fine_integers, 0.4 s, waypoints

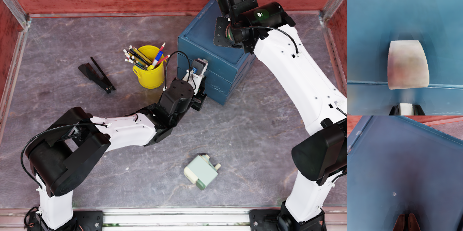R 461 -154 236, 59 -9 -80, -15 -99 0, 3. L 399 -76 114, 80 -50 -33, -53 -85 -2, 14. Camera -18 0 822, 39 1 -92, -1 -100 -1
46122,-15371,23586,29289,-2168,9775,266,39914,-7611,11408,22418,-6640,16040,1450

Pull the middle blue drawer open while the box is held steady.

45956,-15366,22610,29379,-1996,9244,164,34915,-4146,11428,22225,-6920,15881,926
